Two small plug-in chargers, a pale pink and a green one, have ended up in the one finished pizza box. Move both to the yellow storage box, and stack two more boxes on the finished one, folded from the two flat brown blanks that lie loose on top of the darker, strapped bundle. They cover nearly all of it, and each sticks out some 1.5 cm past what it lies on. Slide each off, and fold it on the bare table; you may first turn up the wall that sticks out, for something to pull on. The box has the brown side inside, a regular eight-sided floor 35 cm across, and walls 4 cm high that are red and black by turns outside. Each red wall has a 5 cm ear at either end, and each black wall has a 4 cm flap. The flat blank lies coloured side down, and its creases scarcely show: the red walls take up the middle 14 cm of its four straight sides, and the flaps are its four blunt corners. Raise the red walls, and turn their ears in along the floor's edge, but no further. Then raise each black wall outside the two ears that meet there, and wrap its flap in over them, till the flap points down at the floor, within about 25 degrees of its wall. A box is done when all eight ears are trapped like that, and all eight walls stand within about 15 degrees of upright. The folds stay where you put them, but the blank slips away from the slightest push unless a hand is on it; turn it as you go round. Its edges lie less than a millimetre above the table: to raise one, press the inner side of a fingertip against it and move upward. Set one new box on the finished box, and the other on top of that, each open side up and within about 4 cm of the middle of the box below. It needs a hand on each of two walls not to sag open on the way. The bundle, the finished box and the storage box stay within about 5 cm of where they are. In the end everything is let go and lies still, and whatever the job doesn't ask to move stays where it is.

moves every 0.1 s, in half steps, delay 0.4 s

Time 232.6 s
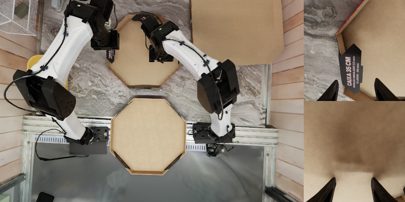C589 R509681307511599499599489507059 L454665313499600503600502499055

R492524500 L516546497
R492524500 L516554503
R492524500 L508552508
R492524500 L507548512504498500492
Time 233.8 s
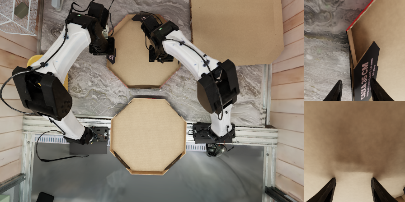C589 R509681307511599499599489507059 L449676312498600502600502498040

R492524500 L496516500496496502489
R492524500 L494514498496496502492
R492524500 L492508500496498502487
R492524500 L490504499496498500491
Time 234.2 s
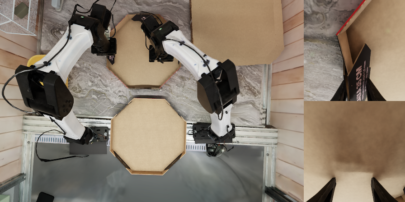C589 R509681307511599499599489507059 L450678312499600503600501497028

R492524500 L492504498496498500483
R492524500 L496504500496498498486
R492526500 L502508498496498496493
R492526498 L506508496496498496495
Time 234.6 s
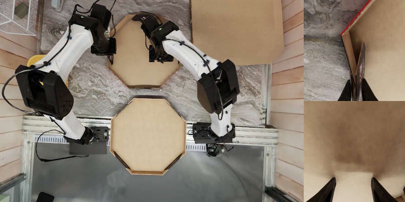C589 R509681307511599499599489507059 L449678312497600503600503498014

R492526498 L506508496496498496495
R492526498 L506508496496498496495
R492524498 L506508496496498496495
R492524498 L506508496496498496495
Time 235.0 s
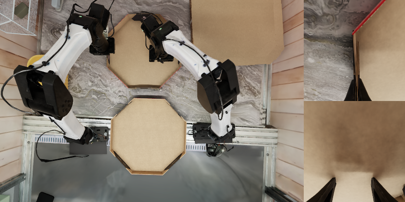C589 R509681307511599499599489506059 L447678312496600503600504498005

R492526498 L506506496496498496495
R492526498 L506506498496498496495
R492526498 L506506496
R492526498 L506506498
R492524498 L506506498
R492524498 L506506498
R492524498 L504506498
R492524498 L504506498
R492524498 L506504498
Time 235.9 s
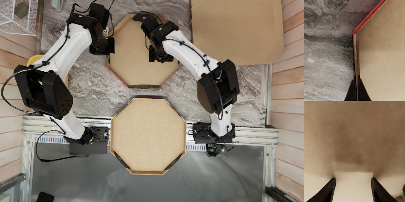C589 R509681307511599499599489506059 L447678312496600503600504498005

R492526498 L504504498
R492524498 L504504498
R492524498 L504504498498498498525
R492524498 L504504498498498498525
R492524498 L502504498500500500520
R492524498 L488488507507504510500
R492524498 L484480509511506511500
R492524498 L484480509511506511500
